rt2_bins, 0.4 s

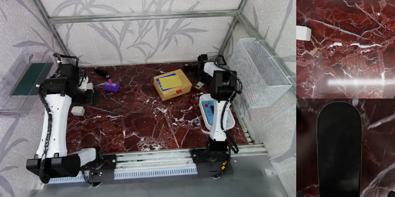R 508 -394 21, 27 -31 -91, -72 -69 2, 85. L 222 304 268, 38 0 -92, -1 -100 -1, 93. Camera -199 32 872, 57 -2 -82, -6 -100 -2

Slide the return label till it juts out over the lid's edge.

0 132 128 174 127 124 128 23 128 128 128 128 128 128 0
